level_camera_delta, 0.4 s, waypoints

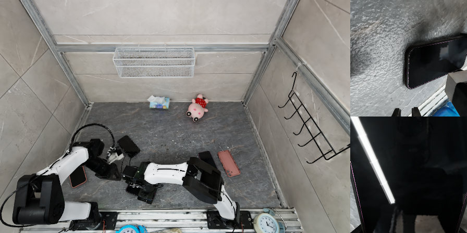R -115 871 236, 1 100 0, 31 0 95, 74. L -278 817 284, 52 84 -17, 81 -54 -24, 12. Camera 888, 0 77 64, 100 0 0

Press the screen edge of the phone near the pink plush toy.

R502501499500500499515 L500500500500500500499
